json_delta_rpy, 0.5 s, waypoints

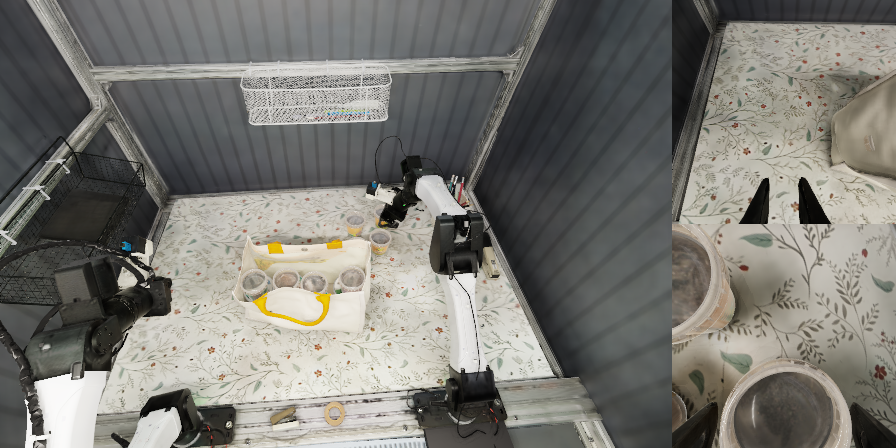R 565 -230 54, 29 37 -88, 89 -45 10, 85. L 225 322 262, 75 0 -66, 0 -100 0, 21. Camera -115 -22 825, 64 -4 -76, -7 -100 -1

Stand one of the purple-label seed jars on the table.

{"right": {"position": {"x": -105.1, "y": 39.6, "z": 154.3}, "rotation": {"roll": -4.9, "pitch": -0.4, "yaw": 1.5}, "grip": 0.87}, "left": {"position": {"x": -0.1, "y": 0.0, "z": -0.2}, "rotation": {"roll": 0.0, "pitch": 0.1, "yaw": 0.1}}}
